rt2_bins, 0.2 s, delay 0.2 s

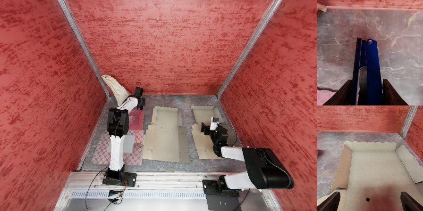R 389 -296 84, 94 -2 -35, -1 -100 5, 88. L 578 278 60, 56 9 -82, 13 -99 -2, 44. Camera -43 67 800, 63 4 -77, 8 -100 1

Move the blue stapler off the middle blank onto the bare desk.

0 128 128 128 128 128 128 0 136 136 120 129 128 129 255
